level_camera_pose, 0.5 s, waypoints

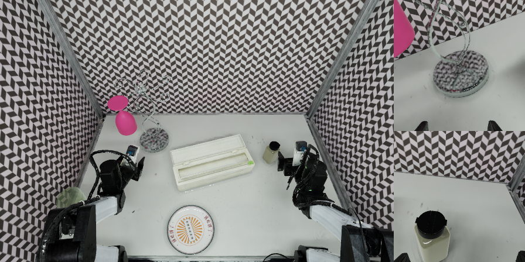R 364 724 477, 5 27 96, 99 -15 -1, 90. L -256 758 486, 20 33 92, 93 24 -29, 52. Camera 888, -1 77 64, 100 1 0
R591681369505527596599485499090 L436689372520533592593524471052

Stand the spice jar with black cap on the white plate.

R590683370483560578594486531090 L439692372547553571569528433030
